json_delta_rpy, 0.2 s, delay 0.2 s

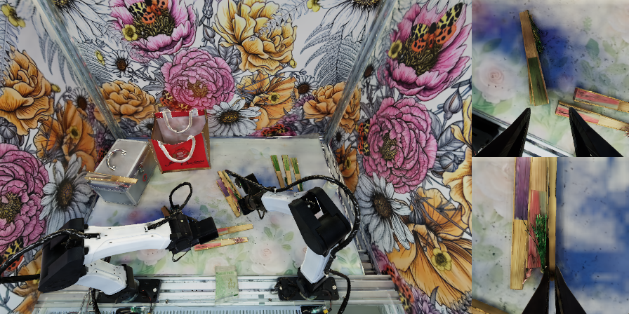R 322 -107 20, 39 23 -89, 51 -86 0, 7. L 158 122 81, 38 18 -91, 40 -91 -1, 57. Camera -134 -59 878, 65 -1 -76, -1 -100 0

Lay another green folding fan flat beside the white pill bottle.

{"right": {"position": {"x": 0.2, "y": 0.3, "z": 0.1}, "grip": 0.03}, "left": {"position": {"x": 1.5, "y": 6.3, "z": -0.7}, "rotation": {"roll": 0.3, "pitch": -0.6, "yaw": 1.3}}}
